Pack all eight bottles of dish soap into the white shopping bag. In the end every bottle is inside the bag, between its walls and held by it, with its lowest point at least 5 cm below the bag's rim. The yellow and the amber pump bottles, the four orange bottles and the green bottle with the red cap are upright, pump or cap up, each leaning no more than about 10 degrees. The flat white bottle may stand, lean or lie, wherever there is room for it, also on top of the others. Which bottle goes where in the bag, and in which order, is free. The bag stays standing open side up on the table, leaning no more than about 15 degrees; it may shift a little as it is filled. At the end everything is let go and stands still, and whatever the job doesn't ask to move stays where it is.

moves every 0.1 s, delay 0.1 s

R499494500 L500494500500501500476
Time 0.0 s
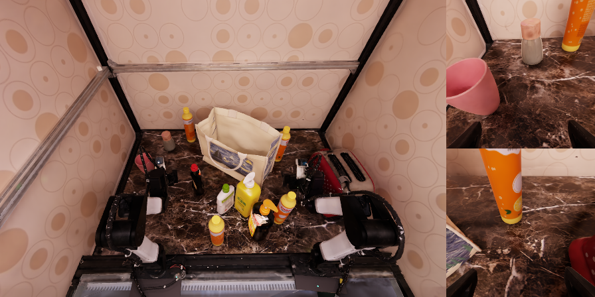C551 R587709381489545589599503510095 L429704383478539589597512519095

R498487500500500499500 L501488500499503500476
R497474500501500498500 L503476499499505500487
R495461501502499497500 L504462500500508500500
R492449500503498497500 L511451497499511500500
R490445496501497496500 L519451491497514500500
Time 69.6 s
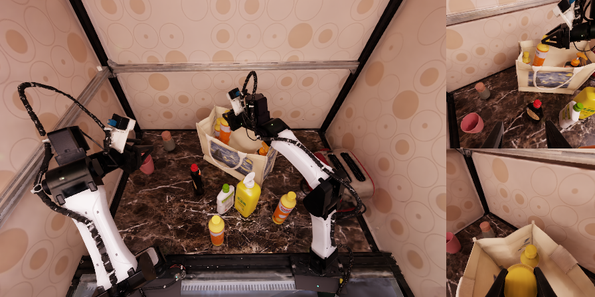C551 R504641410441536573578501563030 L443617347547540579586500449047

R478521507499494500490
R478523507499493500490
R479521506499493500490
R480514505500493501490
R483510504501494500490
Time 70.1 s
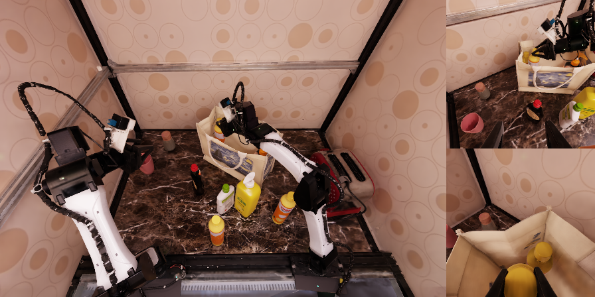C551 R497657414439541568575503566030 L443617347547540579586500449047

R485504502501494500490
R487500501502494500490
R489497500502494501490
R491495498502495500490
R493495498501495500490
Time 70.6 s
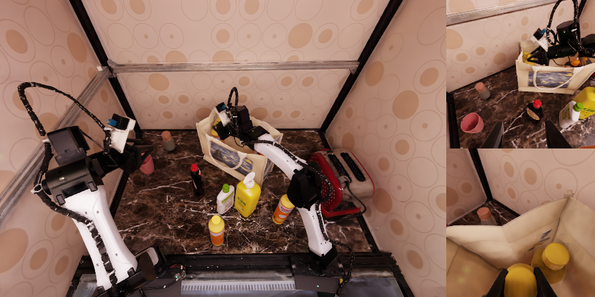C551 R493664417438542566574504568030 L443617347547540579586500449047

R493495498501495500490
R494496498501495500490
R495498498501496499490
R495499499501496499490
R496497499501497499490
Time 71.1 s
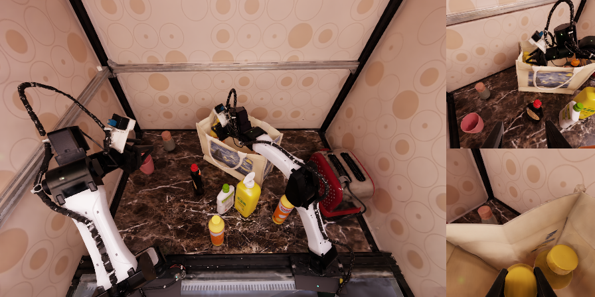C551 R492666417437543564572504569030 L443617347547540579586500449047

R496495499501497499490
R498491498501497500490
R498489497502497500490
R499489497501497500490
R499489497501497500490
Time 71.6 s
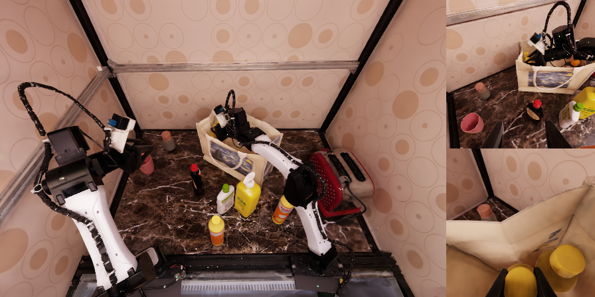C551 R491668418436543564572504569030 L443617347547540579586500449047

R499490497
R501495497
R501502497
R502503498
R502502498
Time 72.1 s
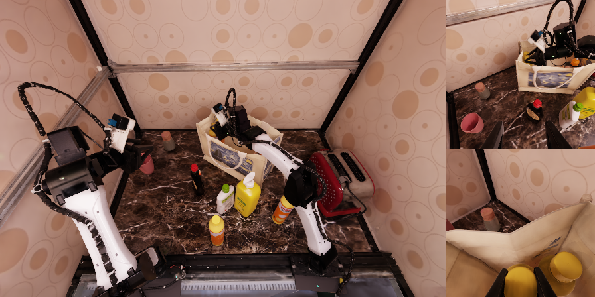C551 R491665417434541563570503571030 L443617347547540579586500449047

R502501499
hold
hold
hold
hold
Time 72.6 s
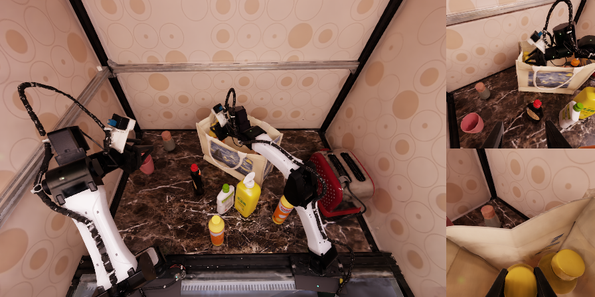C551 R491665417435543563570503571030 L443617347547540579586500449047

hold
R500498500500500500518
R500498500501500500518
R500498500501500500516
R503516498496501497500
R504533497491501494500
R504538497490501493500
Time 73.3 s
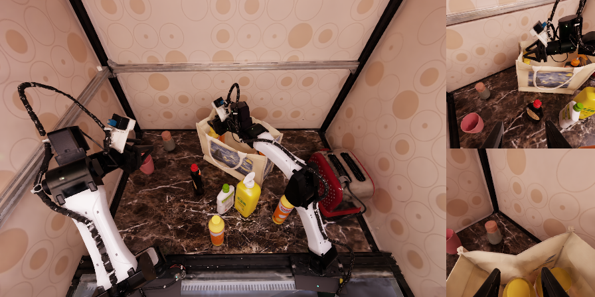C551 R490655418432532565569501572046 L443617347547540579586500449047

R510539493489501491500
R516536490488501491500
R521517485491500493500
R524490482496500496500
R528465477500498499500
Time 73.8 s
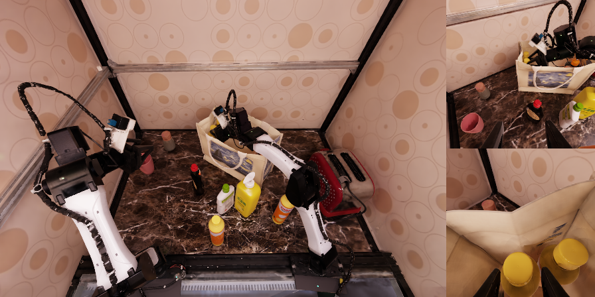C551 R494668414436547560570504571046 L443617347547540579586500449047

R528454473502497500500
R529454465501494499500
R530460460500493498500
R530469452498491497500
R530474446498491496500
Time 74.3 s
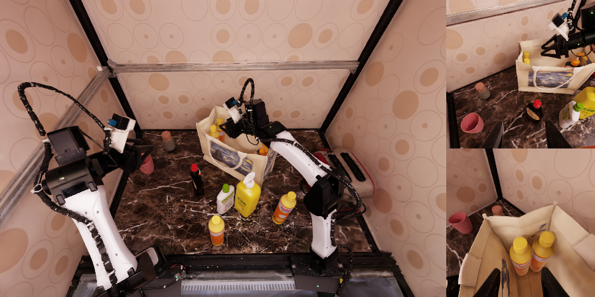C551 R506646402432543559566503575046 L443617347547540579586500449047

R526483448497490496500
R523489452498490496500
R521496457497491496500
R514505470496493496500
R514507470496493496500
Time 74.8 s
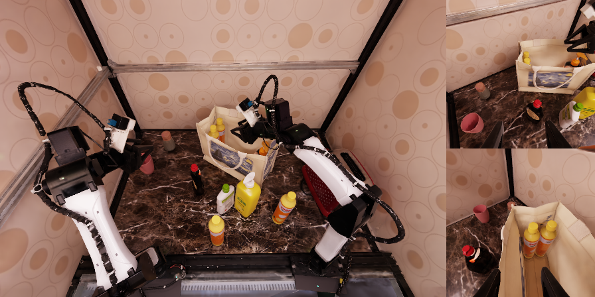C551 R515636383427543553559501581046 L443617347547540579586500449047

R515508467497492497500
R520508459497492497500
R515503468498493498500
R515500467499493499500
R515505466498492499500
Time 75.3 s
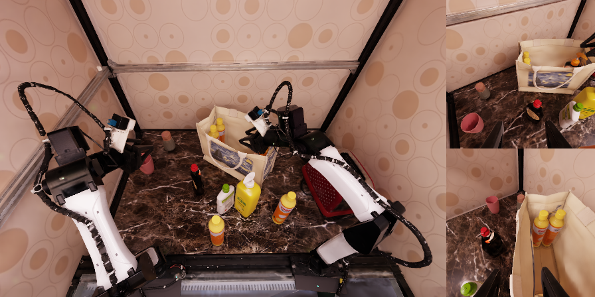C551 R522635371424544547553500585046 L443617347547540579586500449047

R519513460497491498500
R513510469497493498500
R513510468498492498500
R513514466498491498500
R517521460497490498500
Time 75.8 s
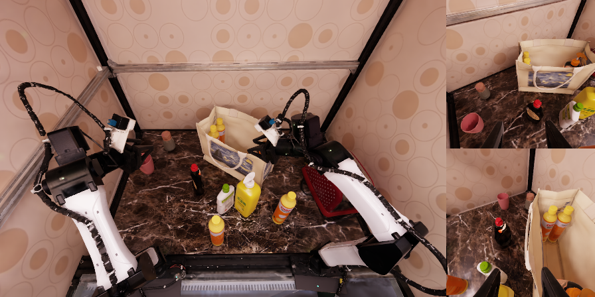C551 R528636359420544541546500589046 L443617347547540579586500449047

R513515468497492498500
R511518469498491499500
R510524471498490499500
R511532470497490498500
R507522477498492499500
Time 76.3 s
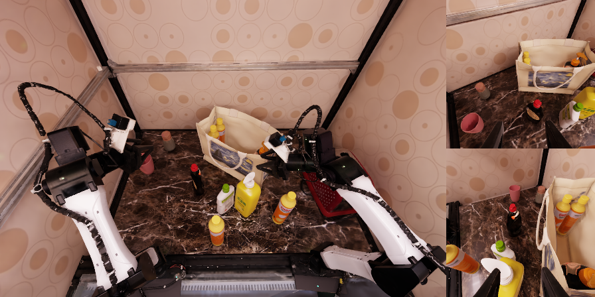C551 R535643346417545534539500592046 L443617347547540579586500449047

R503520482499492499500
R501521487499493499500
R501524490498494499500
R501520493499495500500
R500515495500495500500
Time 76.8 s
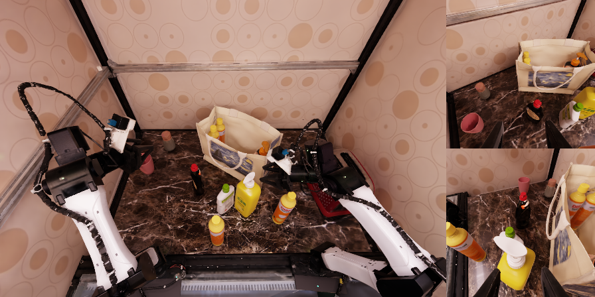C551 R536651341416546528533501595046 L443617347547540579586500449047

R499509497501496501500
R498508497501496500500
R499509497500497500500
R499510497500497500500
R499512497499497500500
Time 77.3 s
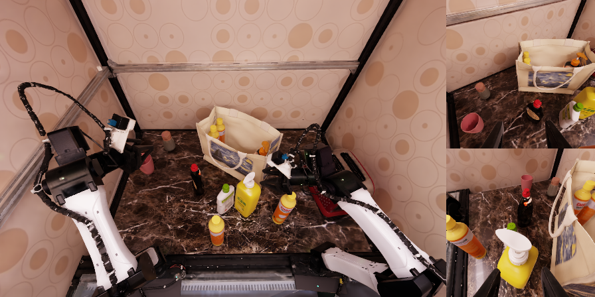C551 R536653340415546527530500595046 L443617347547540579586500449047

R499510498499497500500
R499507499
R499505499
R499504499
R499505499
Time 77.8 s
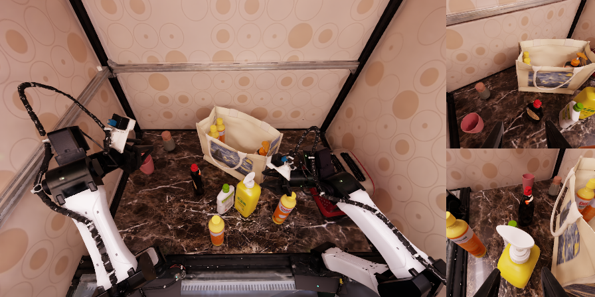C551 R536655339415546526529499596046 L443617347547540579586500449047

R499504499
R499504499
R499503500
R500502501
hold
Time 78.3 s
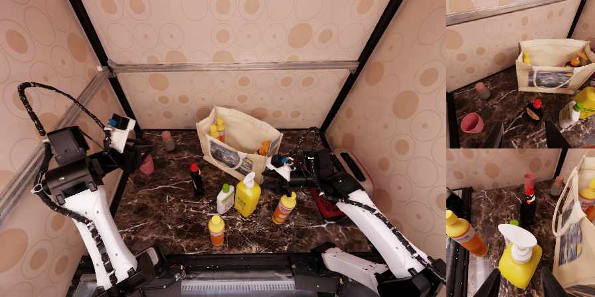C551 R536656339415546525528500596046 L443617347547540579586500449047

hold
hold
hold
hold
R495505501500500501525
R491510502500499501525
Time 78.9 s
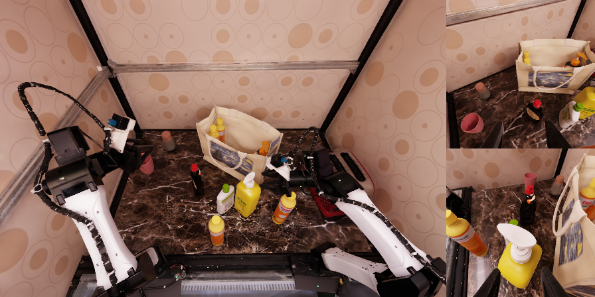C551 R536656339415546525528500596052 L443617347547540579586500449047

R485518504500500501513
R481519505
R484514506
R486509510502503501500
R487505511502503501500
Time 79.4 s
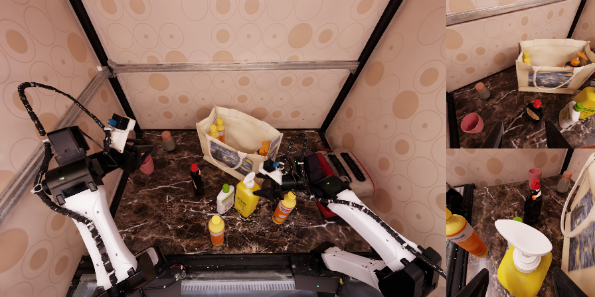C551 R531664339414546521525502597070 L443617347547540579586500449047

R486506510501503501500
R488506508501503500500
R491505507501503500500
R492503506501503500500
R492504506501503500500
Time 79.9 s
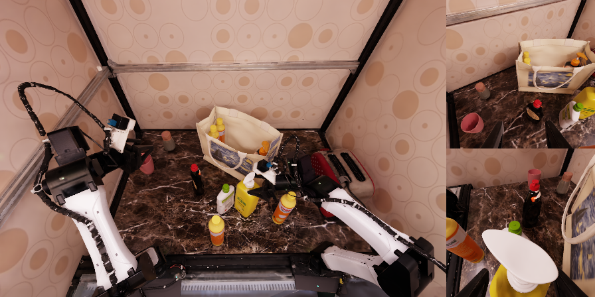C551 R527666342414545522525501597070 L443617347547540579586500449047

R491505505
R491505505
R494503505
R496501504500503500500
R498500503
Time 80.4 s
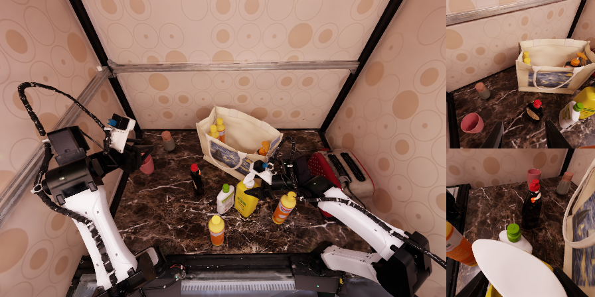C551 R525668342414545523526500597070 L443617347547540579586500449047

R498501502
R498501502
R498501502
R499501502
hold
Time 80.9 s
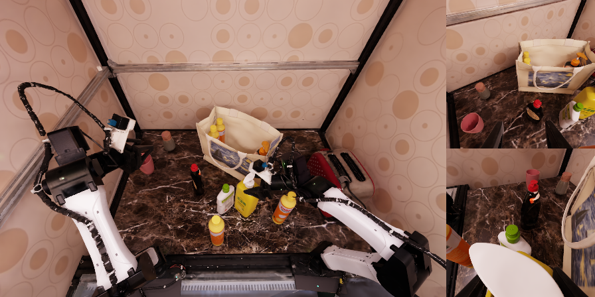C551 R524668343414545524527500596070 L443617347547540579586500449047

hold
hold
hold
hold
R500500499500500500460
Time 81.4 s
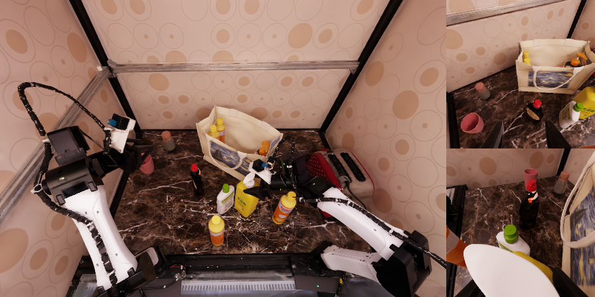C551 R524668343414546525528500596070 L443617347547540579586500449047

R500500499500500500460
R500500499500500500460
R501501500500500500465
R501501500500500500465
R501501500500500500465
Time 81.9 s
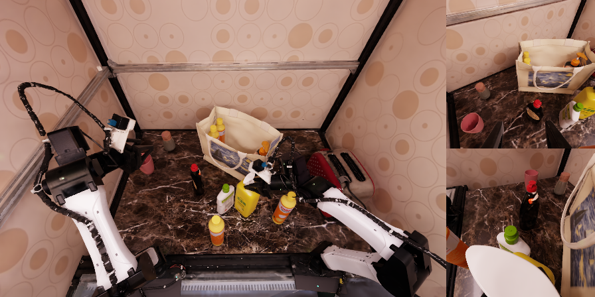C551 R524668343414545525528500596035 L443617347547540579586500449047

R498492501502499502490
R496483503505498505490
R496483503505498504490
R496484503505499504490
R496484503505499504490
R496483503505498504490
R496483503505498504490
R496483503505499504490
R496484503505499504490
R496484503505499504490
R496484503505499504490
R496484503505499504490
R496484503505499504490
R496485503505499504490
R497485502505499504490
R497485502505499504490
R497486502505499504490
R497486502505499504490
R497486502504499504490
R497486502504499504490
R501479501502502503490
R505473499500505501490
R511460496499508500490
R518453493498511499490
